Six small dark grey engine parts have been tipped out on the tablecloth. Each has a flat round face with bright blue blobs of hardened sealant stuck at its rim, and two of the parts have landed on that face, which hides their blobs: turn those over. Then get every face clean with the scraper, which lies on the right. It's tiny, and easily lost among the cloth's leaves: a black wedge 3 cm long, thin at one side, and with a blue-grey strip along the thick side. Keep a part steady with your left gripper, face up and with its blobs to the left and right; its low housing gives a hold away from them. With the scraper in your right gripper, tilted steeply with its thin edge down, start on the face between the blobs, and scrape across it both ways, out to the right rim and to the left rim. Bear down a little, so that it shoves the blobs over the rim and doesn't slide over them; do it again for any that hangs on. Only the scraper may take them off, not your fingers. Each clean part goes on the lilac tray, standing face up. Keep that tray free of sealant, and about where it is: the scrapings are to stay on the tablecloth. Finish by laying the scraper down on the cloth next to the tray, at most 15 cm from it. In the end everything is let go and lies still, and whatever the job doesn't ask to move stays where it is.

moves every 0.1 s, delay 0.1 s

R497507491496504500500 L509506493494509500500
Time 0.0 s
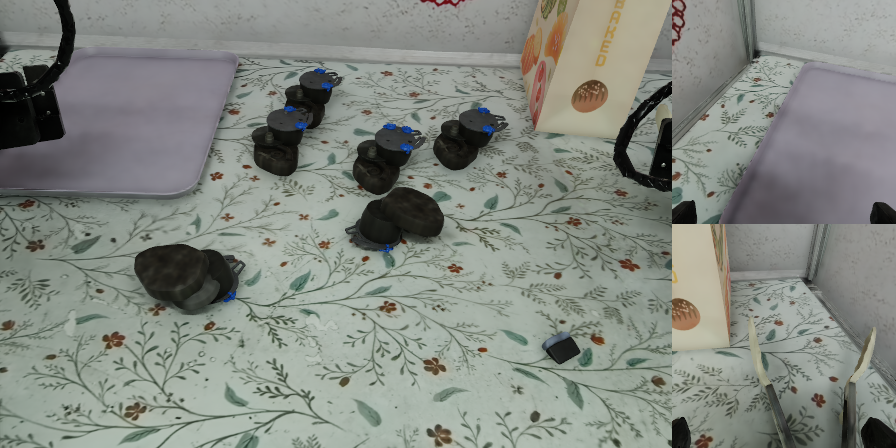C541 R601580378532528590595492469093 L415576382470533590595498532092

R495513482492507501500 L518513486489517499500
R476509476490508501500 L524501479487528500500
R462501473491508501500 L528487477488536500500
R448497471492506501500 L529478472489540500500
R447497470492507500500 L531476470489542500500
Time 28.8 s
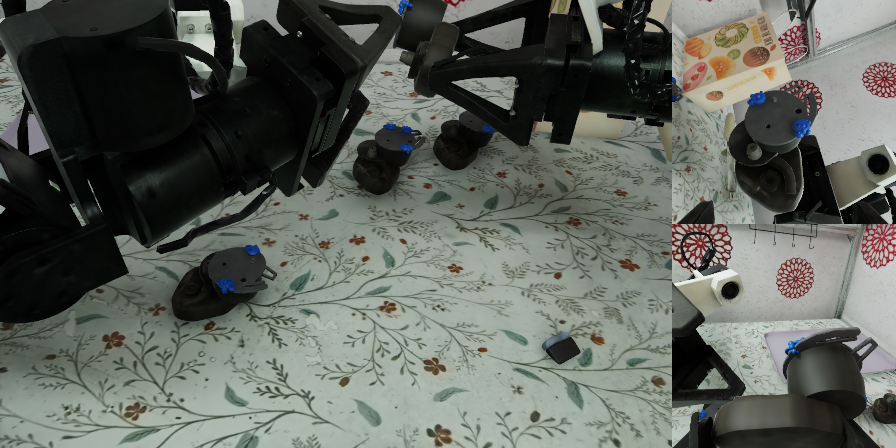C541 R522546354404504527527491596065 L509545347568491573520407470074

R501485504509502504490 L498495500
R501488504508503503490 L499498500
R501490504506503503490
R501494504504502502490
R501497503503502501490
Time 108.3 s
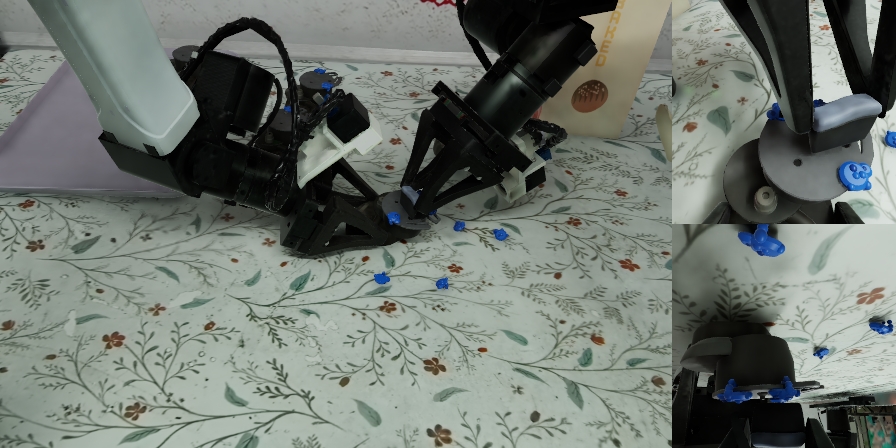C541 R522588362440577476537500407029 L515599368591541508507502400054

R497505473489499499490 L491524498492493508490
R497506470486499498490 L488531496490492510490
R496506464481498499490 L485536496489490513490
R494506452475497499490 L482543496487489515490
R492503444471496500490 L480546496487488517490
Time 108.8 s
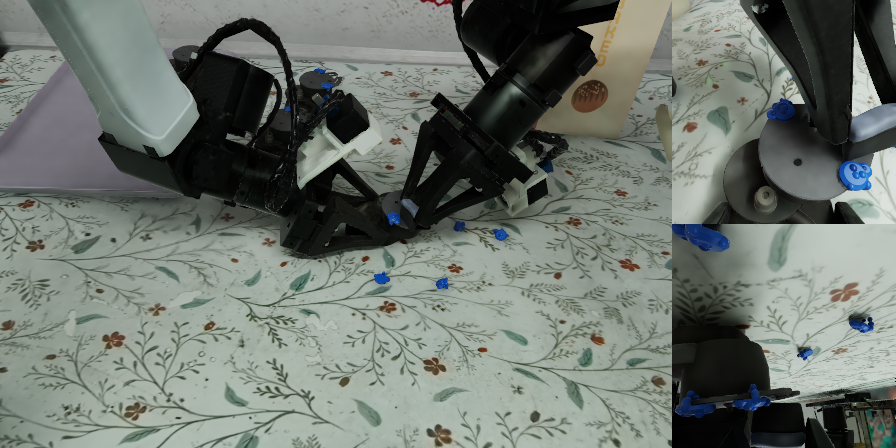C541 R522588358441576473537495407029 L515599368591540508507502400054

R489499443470496502490 L478549497486487518490
R492497459476498502490 L478551497487487519490
R497497472481501501490 L477552498487486520490
R499500481485501500490 L485530509494488514490
R501502486488501499490 L494507519502490508490
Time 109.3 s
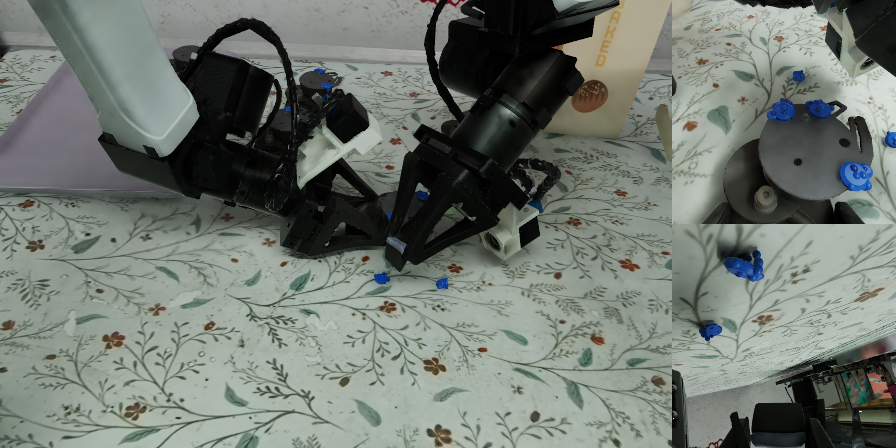C541 R518586342440565453542476413029 L515599368591540508508501400054

R502491517505503499490 L499496517504493504490
R504480547522505499490 L503486517507496500490
R513486568535506487490 L505482513507498498490
R523495580543507475490 L507478510507500496490
R524513555532505467490 L507478510507500497490
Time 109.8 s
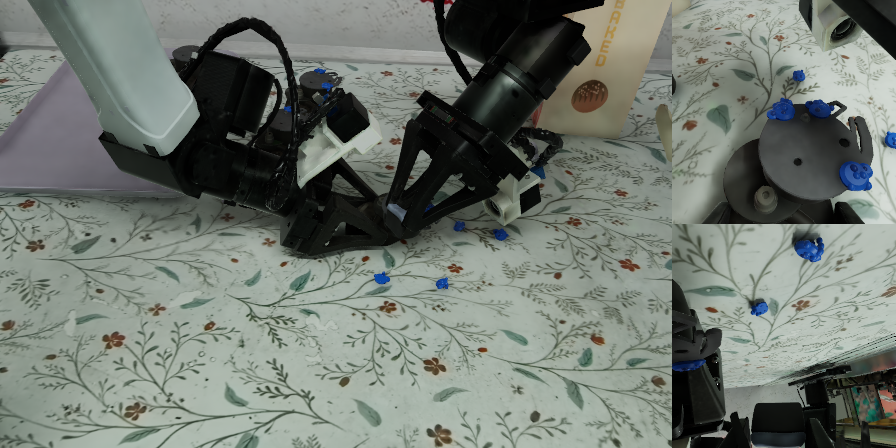C541 R519581356443577472539495408029 L515599368591541507508501400054

R523527529518504464490 L507479510507499497490
R518528511509503471490 L507479510507499497490
R513525504504502478490 L507479510507499497490
R518521503503502479490 L502494506502498501490
R522518502503502477490 L497510501497496505490
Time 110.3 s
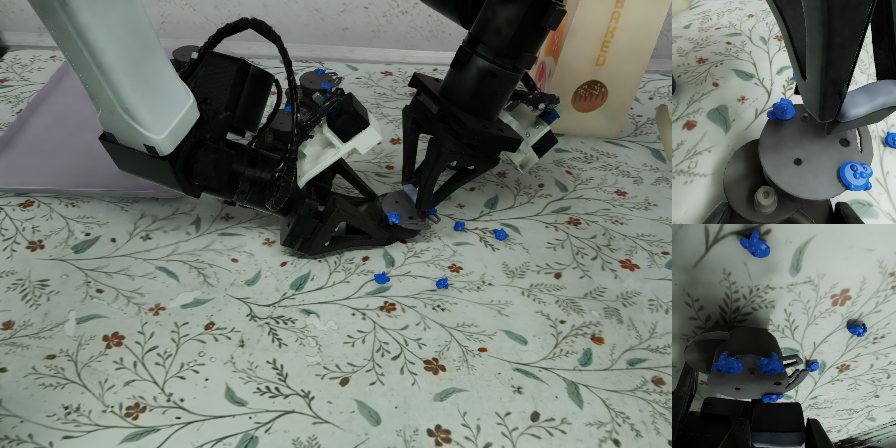C541 R523586361466593487536500407029 L515599368591541507508500400054

R528519496500501476490 L494517498494495506490
R533520491498501476490 L491523495492495508490
R536519491496501478490 L488529493490494510490
R538517492495502479490 L485534492489493512490
R549518488493502474490 L481541489487492514490
